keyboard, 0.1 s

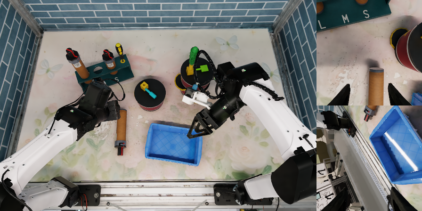R 106 649 172, -63 66 -41, 48 75 45, 63. L -186 752 290, 12 87 48, 98 -17 7, 59. Camera 845, -1 93 37, 100 1 0

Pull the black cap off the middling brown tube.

L> d1 f3 s9 k2 e1
